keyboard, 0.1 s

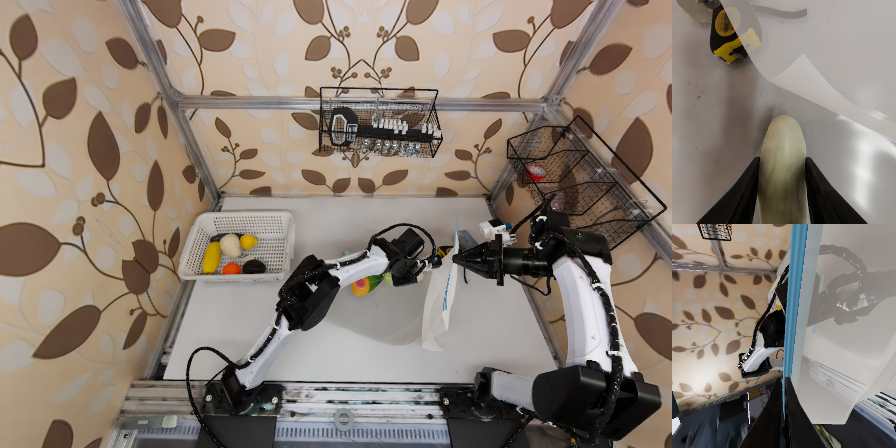R 277 565 358, -86 41 31, 38 91 -16, 3. L 230 831 467, 45 86 22, 8 21 -98, 44. Camera 889, 0 78 63, 100 0 0

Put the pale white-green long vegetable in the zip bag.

R> x3 L> f3 x4
